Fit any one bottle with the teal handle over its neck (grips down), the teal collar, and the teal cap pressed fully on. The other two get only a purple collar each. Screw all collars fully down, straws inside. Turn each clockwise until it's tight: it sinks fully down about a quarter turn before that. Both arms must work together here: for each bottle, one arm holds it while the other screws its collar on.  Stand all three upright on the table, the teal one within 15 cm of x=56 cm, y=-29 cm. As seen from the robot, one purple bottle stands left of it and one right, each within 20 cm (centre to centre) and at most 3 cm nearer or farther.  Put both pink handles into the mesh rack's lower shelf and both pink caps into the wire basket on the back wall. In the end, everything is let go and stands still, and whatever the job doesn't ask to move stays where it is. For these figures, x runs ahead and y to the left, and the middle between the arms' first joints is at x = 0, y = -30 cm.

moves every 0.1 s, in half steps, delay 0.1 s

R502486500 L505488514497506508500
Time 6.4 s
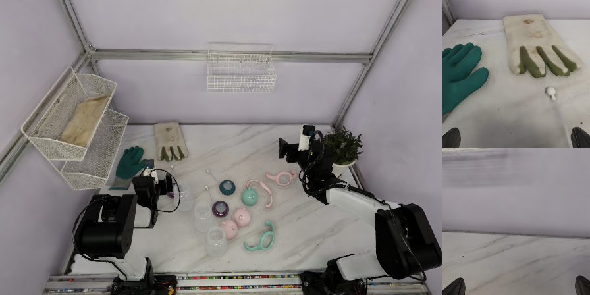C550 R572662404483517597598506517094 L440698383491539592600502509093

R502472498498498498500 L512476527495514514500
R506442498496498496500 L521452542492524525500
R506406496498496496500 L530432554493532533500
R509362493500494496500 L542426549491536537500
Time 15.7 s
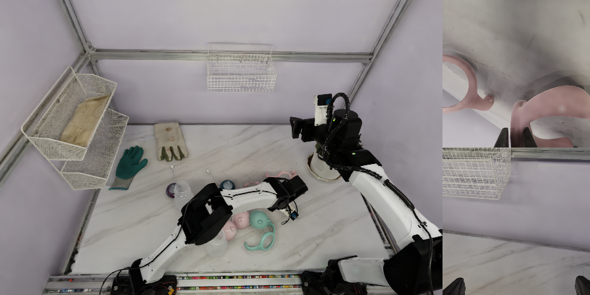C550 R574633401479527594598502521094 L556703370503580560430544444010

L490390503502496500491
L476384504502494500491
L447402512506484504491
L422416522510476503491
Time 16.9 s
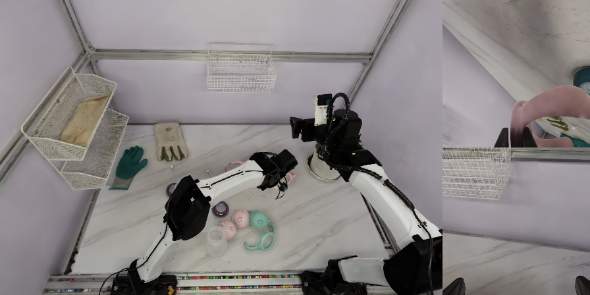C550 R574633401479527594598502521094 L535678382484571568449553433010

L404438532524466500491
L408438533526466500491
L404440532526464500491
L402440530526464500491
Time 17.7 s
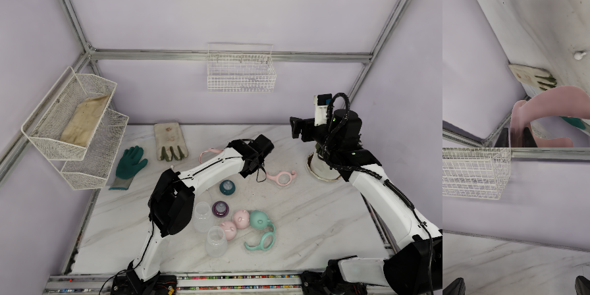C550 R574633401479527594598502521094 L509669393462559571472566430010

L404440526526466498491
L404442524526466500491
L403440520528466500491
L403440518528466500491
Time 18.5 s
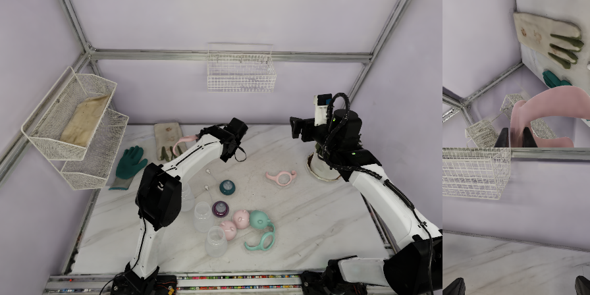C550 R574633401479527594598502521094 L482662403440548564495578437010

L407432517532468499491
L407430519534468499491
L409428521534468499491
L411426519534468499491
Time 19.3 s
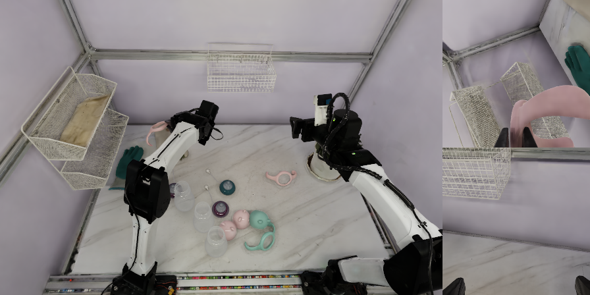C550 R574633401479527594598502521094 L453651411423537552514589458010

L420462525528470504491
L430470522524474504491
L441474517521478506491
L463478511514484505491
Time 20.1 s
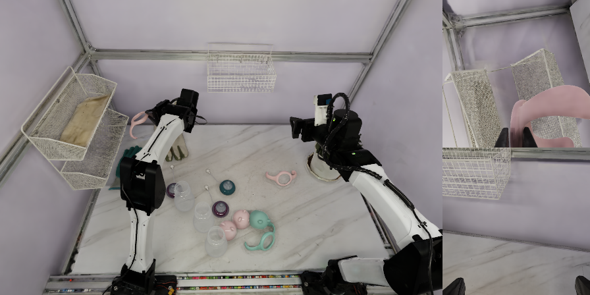C550 R574633401479527594598502521094 L436645416415530543521595476010

L472484504510488505491
L474488500509488507491
L476488502508490505491
L476488502506490506491
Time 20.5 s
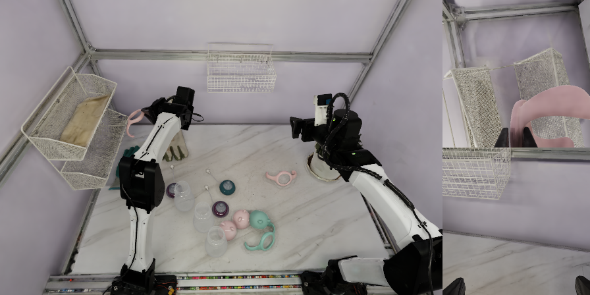C550 R574633401479527594598502521094 L433644417413529541522595480010

L482492501504490506491
L488492501504492506491
L492492499502494506491
L494492496502494506491
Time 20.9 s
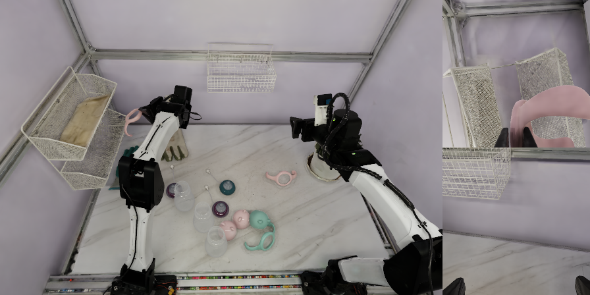C550 R574633401479527594598502521094 L431644418412528539523596482010

L494492496502494506491
L494492496502494506491
L494494496502494506491
L496496498
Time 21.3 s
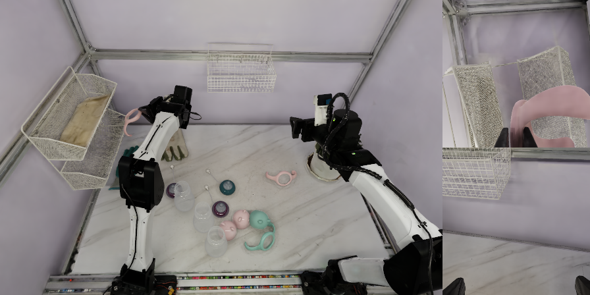C550 R574633401479527594598502521094 L430643418412527538521596483010

hold
hold
hold
hold
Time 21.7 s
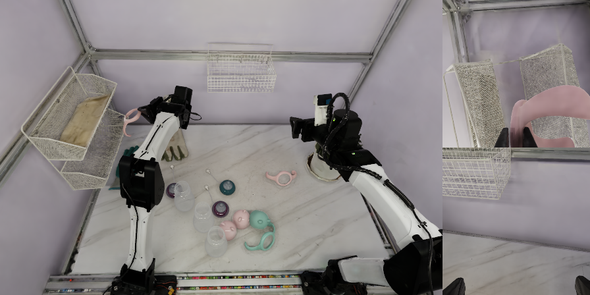C550 R574633401479527594598502521094 L430643417410525537520597483010

hold
hold
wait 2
L482502501500502498491
L462504503500504496491
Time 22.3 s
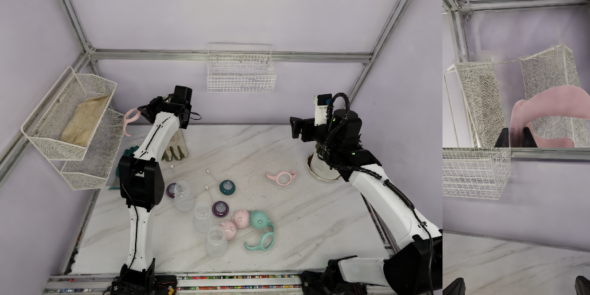C550 R574633401479527594598502521094 L430643418410525537520597484010

L438508501498506496491
L425496494500510496491
L429476490508512497491
L439464491516514497491
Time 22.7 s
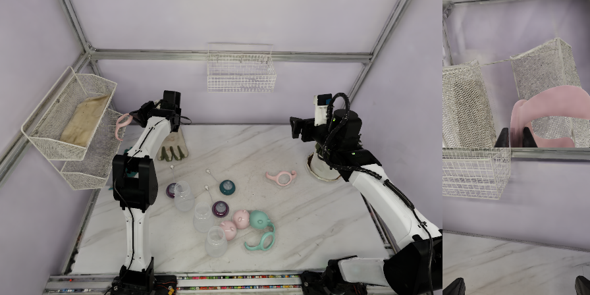C550 R574633401479527594598502521094 L419650417410527534521596480010

L454474498522510494491
L460490501524506494491
L466504501521504492491
L466512497519502492491
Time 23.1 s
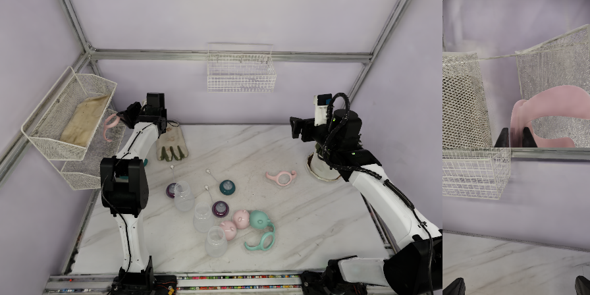C550 R574633401479527594598502521094 L408650416410525535522597487010

L467508495521500492491
L467506493523500492491
L471508490523500492491
L471510490521500490491
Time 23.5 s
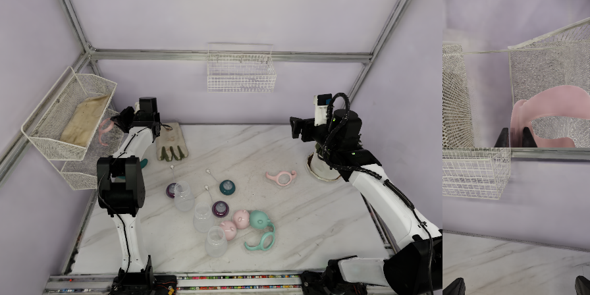C550 R574633401479527594598502521094 L402655415409525534525597494010

L475504490521500492491
L479500492521500492491
L487500493518502495491
L492498495516504495491
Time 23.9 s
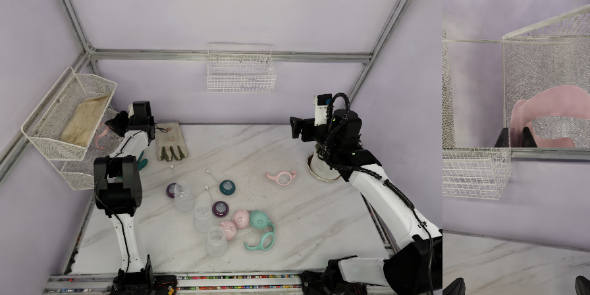C550 R574633401479527594598502521094 L396658413409525532527596501010

L494498494514504495491
L494498494512504495491
L494496494512504495491
L494496494512504495491
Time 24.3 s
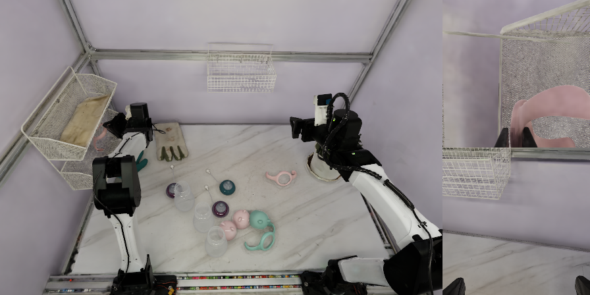C550 R574633401479527594598502521094 L394659413408525531528596506010

L493500493510504495491
L496498494510504495491
L500496496508504497491
L504492498508506497491
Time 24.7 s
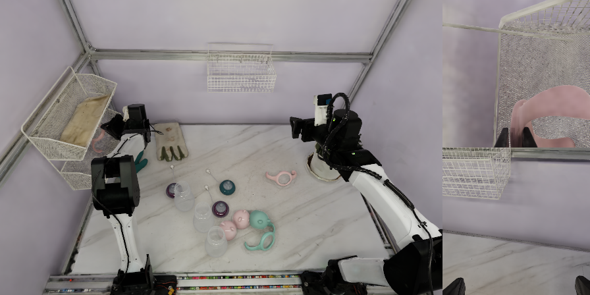C550 R574633401479527594598502521094 L392661412408525530529595509010

L508492497506506498491
L508494497504506498491
L508492497504506498491
L506488498504506498491
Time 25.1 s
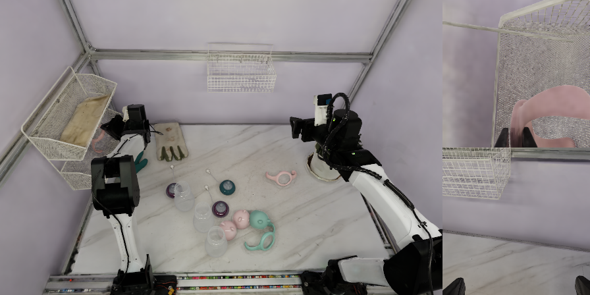C550 R574633401479527594598502521094 L392661412408525531530595510010

L506486500504504498491
L504486500
L502492500
hold
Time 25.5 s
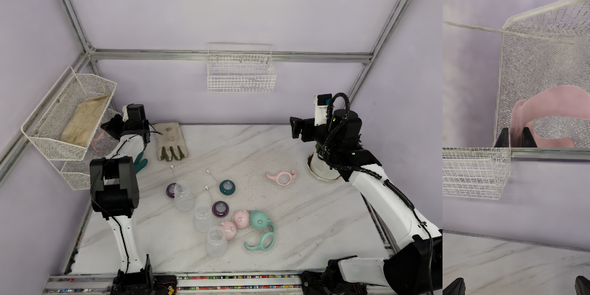C550 R574633401479527594598502521094 L392660411409526533531595511010

hold
hold
L502500500498500500523
L500500500498500500523
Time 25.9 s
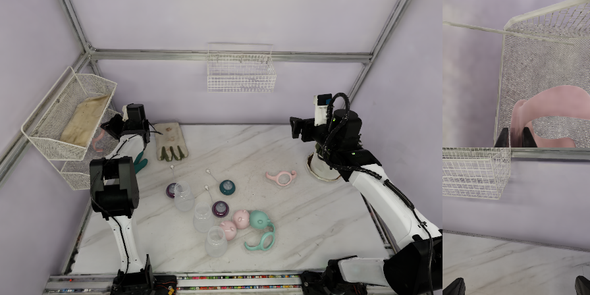C550 R574633401479527594598502521094 L392660412409526533531594511012

L500500500498500500518
hold
hold
hold
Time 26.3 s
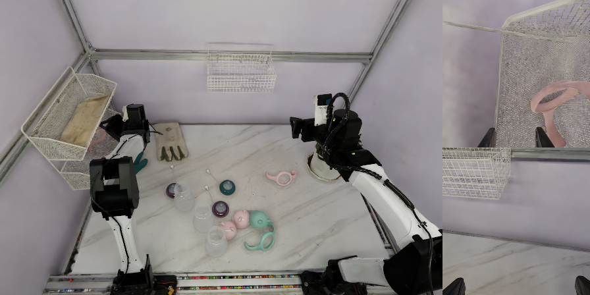C550 R574633401479527594598502521094 L392660411409526533531594510032

hold
hold
hold
hold
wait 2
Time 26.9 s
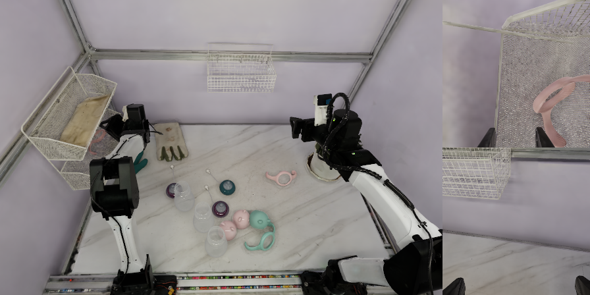C550 R574633401479527594598502521094 L392660411409526533531594510032

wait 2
R487512489496492494500 L516490499498502502500
R474524478491486489500 L534480499496504502500
R457540461484476481500 L553462506488508505500
R446548448480468476500 L569446514481512510500
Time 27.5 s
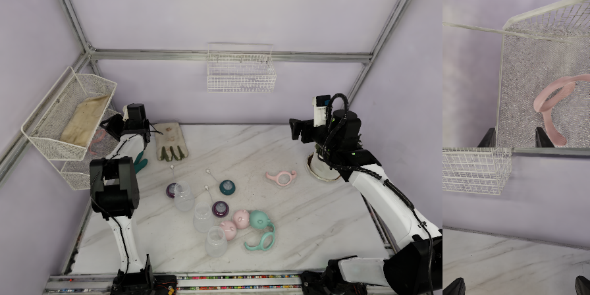C550 R574635400478530593597500523094 L394659412410526534531595509032

R452534452486472481500 L557454511483510509500
R454534448486470479500 L555458508477510510500
R451538446486468479500 L553464506471510512500
R456532451488472481500 L543470505475508510500
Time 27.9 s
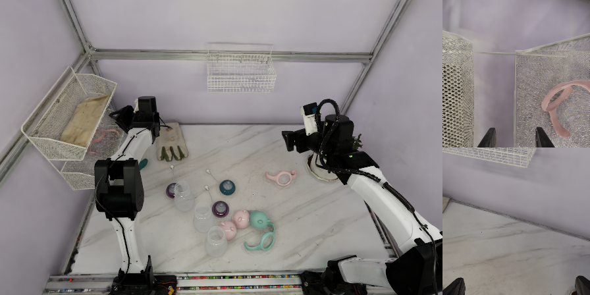C550 R567642394470541586593494536094 L404650415412525539528596501032

R454540448486468479500 L555474508475508510500
R453544444484466477500 L567482509471508510500
R460534451487472483500 L555492506475504508500
R458540449484468481500 L561510507478498506500
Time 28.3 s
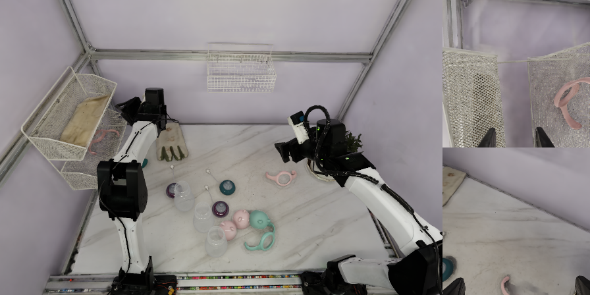C550 R561649387463551577586488550094 L413640417413524543524597493032

R457544445484466479500 L567538507476492506500
R462536453487470483500 L555552506478490504500
R458544449484468481500 L554554500478490506500
R456554447482466477500 L550548492482490505500
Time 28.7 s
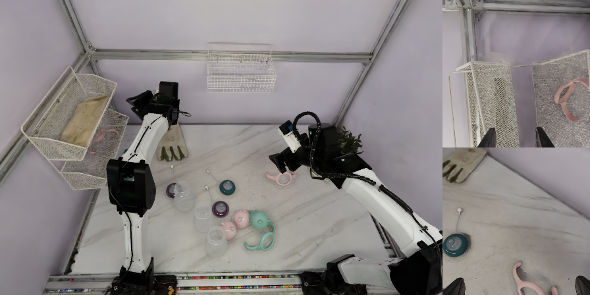C550 R555655381458560568577484562094 L424637418413525542523597490032

R464546457485472483500 L534538493487490507500
R462550453482468481490 L515538493489492507500
R462552449482466479490 L504542496488494505500
R466542455485470483494 L500540500488494505500
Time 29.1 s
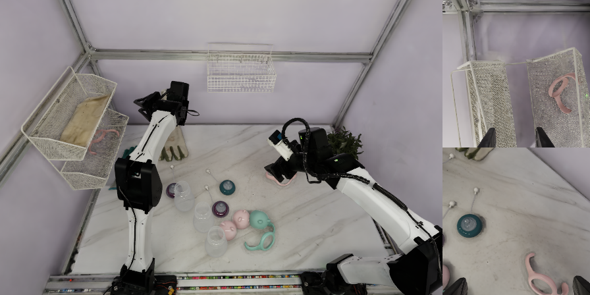C550 R551662375455569557566483573087 L429638417412525540522597488032

R464546451482468481500 L500540502488496505500
R464546447482466479500 L502538504490496505500
R468534454487470485500 L502534506492496505500
R466536453485468483500 L500526504494498502500
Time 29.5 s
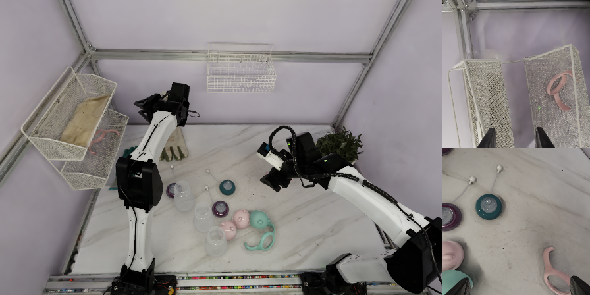C550 R546671367456579543553484583084 L429640417411525538521597486032

R464538451485466483500 L500516502
R469528458487470487500
R464534453485468485500
R464534449485466483500
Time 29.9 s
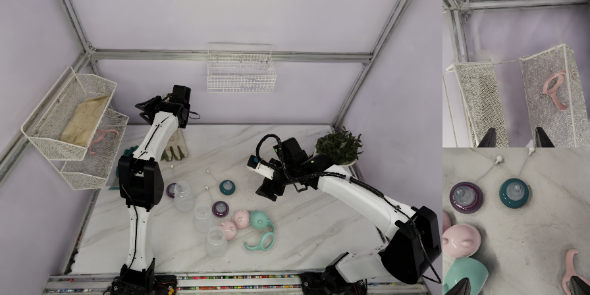C550 R542678361458585531539487591084 L429643418410525537521597484032

R466526457489470487500
R468534452487468485500
R470536452485468483500 L500496498
R473530458487472487500 L500496498
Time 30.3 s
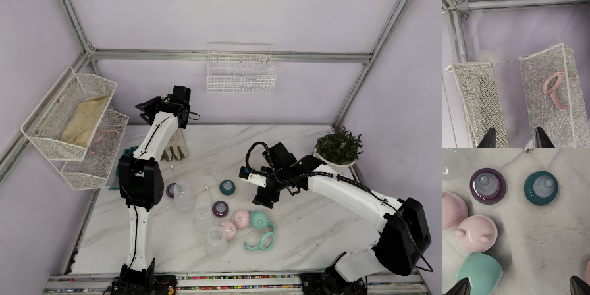C550 R538684355462590519525490596084 L429643418410525536520597484032

R472530456487472487500 L500496500
R479524460487474489500 L500492500
R477524460487474489500 L500492500
R479522464487476489500 L500492500
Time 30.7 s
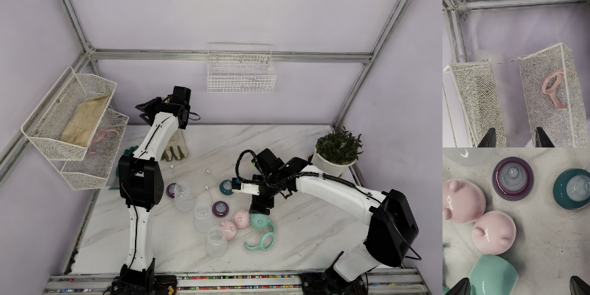C550 R534691350467594509512495599084 L429644418410525536520596483032

R486510471491482493500 L500492500
R488504475492486495500 L500492500
R488502477494488496500 L500492500
R488506477492488495500 L500492500
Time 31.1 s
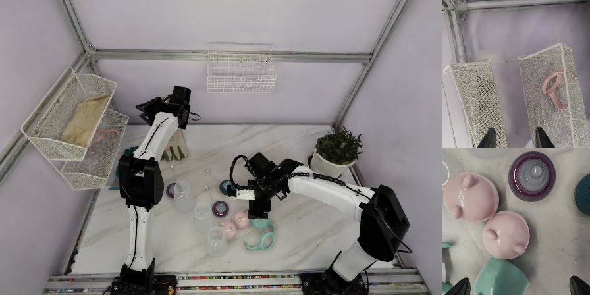C550 R533694346471596504505498600084 L429644418410525536520596483032

R488508477492486495500 L500492500
R490508477492486495500 L500492500
R490506477492488495500 L500492500
R490502477494488496500 L500492500
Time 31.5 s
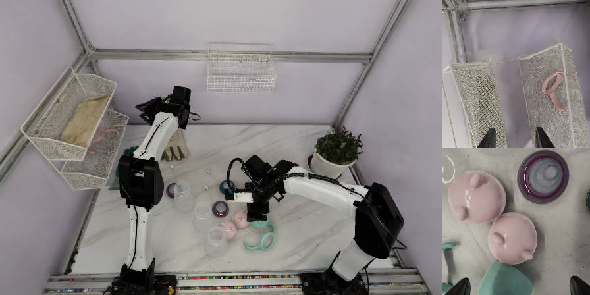C550 R532696345473596501501500600084 L429644418410525536520596483032

R492498481494492496500 L500494500
R495496484494494498500 L500494500
R495496488494494498500 L500494500
R495496488496494498500 L500494498
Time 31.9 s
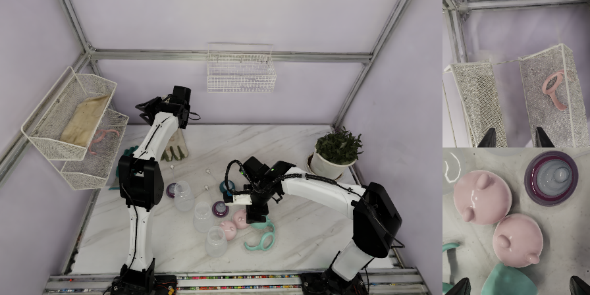C550 R531697343474597499499500600084 L429643418410525537520597484032

R495494488496496498500
R497494488496496500500
R497494490
R499498492
